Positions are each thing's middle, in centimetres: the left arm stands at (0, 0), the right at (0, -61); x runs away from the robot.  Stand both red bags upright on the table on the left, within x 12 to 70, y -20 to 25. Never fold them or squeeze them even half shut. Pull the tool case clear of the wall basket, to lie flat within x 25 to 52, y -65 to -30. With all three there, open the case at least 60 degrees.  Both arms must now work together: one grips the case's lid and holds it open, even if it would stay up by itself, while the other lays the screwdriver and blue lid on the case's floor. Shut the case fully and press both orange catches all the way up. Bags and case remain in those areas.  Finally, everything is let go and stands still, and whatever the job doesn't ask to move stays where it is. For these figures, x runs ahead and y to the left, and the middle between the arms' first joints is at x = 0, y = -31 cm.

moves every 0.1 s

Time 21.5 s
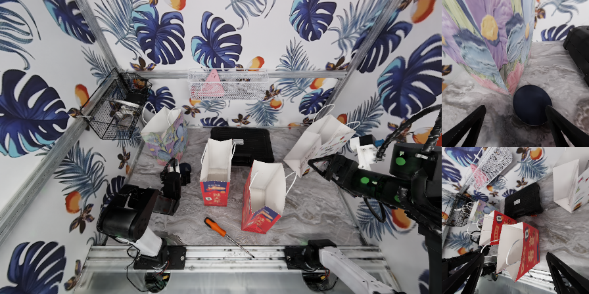C551 R570600312460559570580560495094 L438684361484537591599512512094

L508482488498507502494
L516464476495515505494
L521450467494521506491
L523453463490524508494
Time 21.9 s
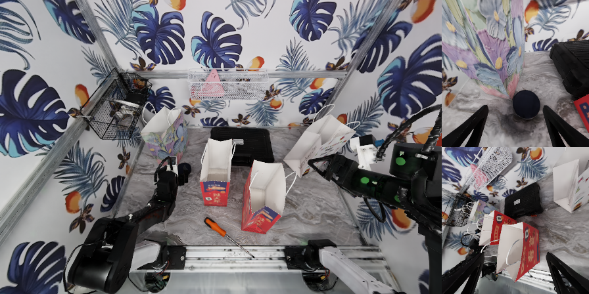C551 R570600312460559570580560495094 L441667355494532594599513502085

L522475460482526510493
L521484460478527511495
L519486459478527510494
L517485458479527509500
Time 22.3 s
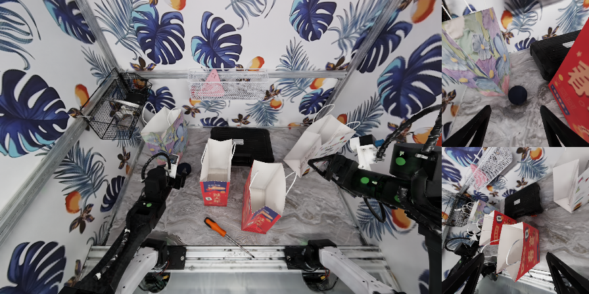C551 R570600312460559570580560495094 L447656347511541590596520480078

L517483457480528508495
L517480456481529507500
L518478455482529506494
L519477454484529506500
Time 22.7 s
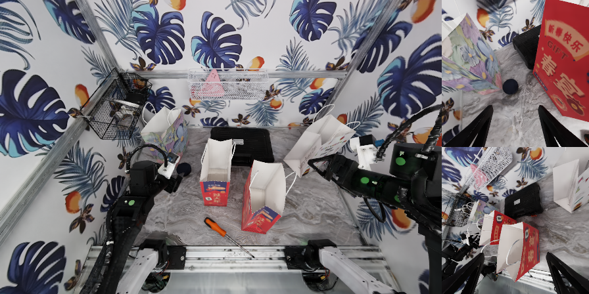C551 R570600312460559570580560495094 L449646337527555579587521455072

L521477455484530505495
L522479457484530505500
L524479459485530504495
L526480460486529504500
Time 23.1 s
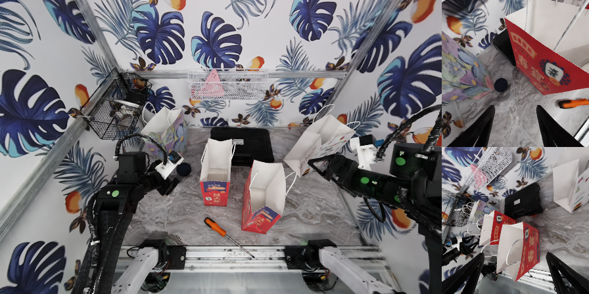C551 R570600312460559570580560495094 L455635328542566562571519432066

L529482462486529504494
L532481464487529504500
L536483469488529503495
L537486474488528503500
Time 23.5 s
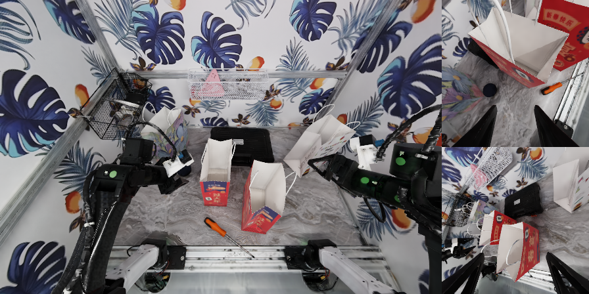C551 R570600312460559570580560495094 L465629321554576538545512412059

L537489479488525503494
L534490483490522502495
L528491485492518501500
L517494486494512500500
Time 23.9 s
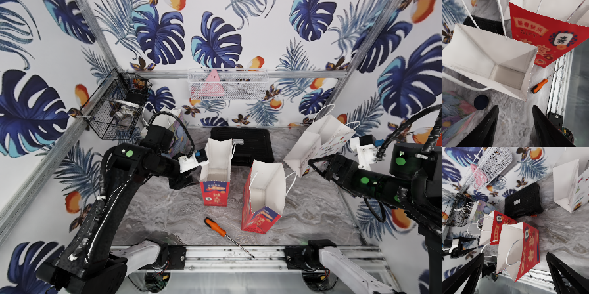C551 R570600312460559570580560495094 L476627319557580519525505403054

L514493488495510500500
L513493489496509500500
L515492491496509499500
L512493491497508499500
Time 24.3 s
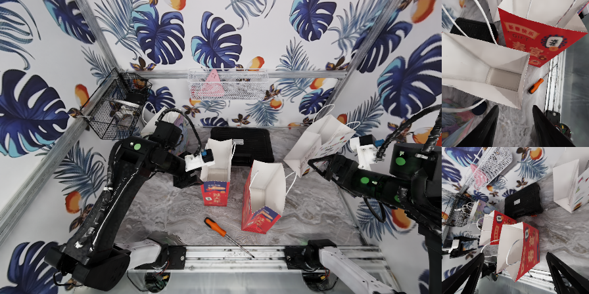C551 R570600312460559570580560495094 L480626319557581512518503402054

L510494491497508499500
L510493491497508499500
L511493491497508499500
L511493491496508499500
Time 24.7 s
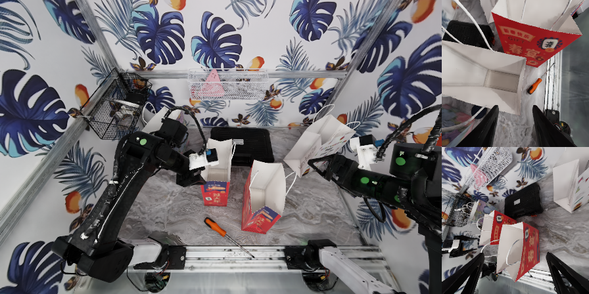C551 R570600312460559570580560495094 L483625318556582507511501401054

L508494491497506499500
L505495491497504498500
L502495491498503498500
L502495491498503498500
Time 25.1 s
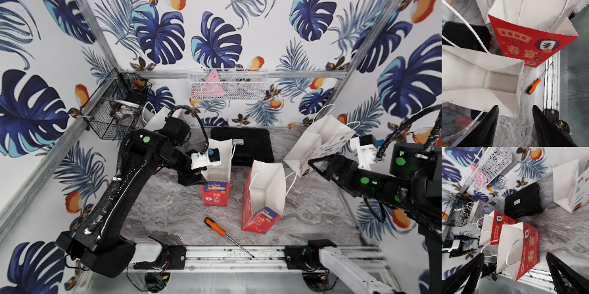C551 R570600312460559570580560495094 L484625318556583505509500400054

L502495492498503498500
L502495492498502498500
L502495494499502498500
L502497495
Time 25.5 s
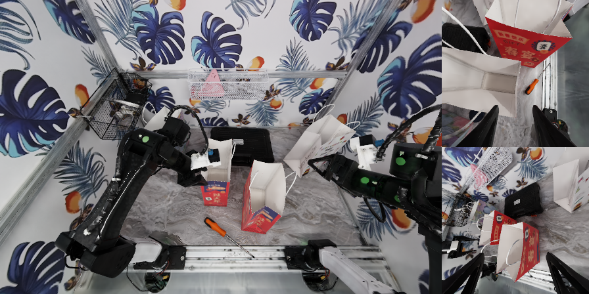C551 R570600312460559570580560495094 L484624317557582503508498400054

L501498497
hold
hold
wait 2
L510509500500504500500
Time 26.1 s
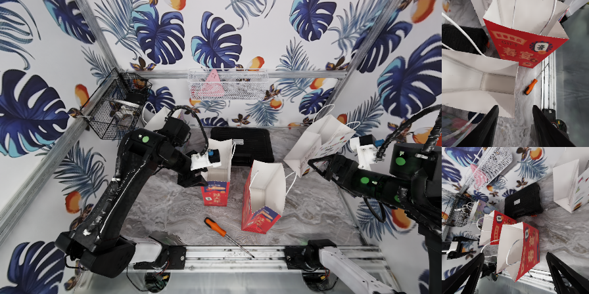C551 R570600312460559570580560495094 L485624316558582502507498400054

L518516500500507500500
L518518501500507500500
L515522504500505500500
L512522507
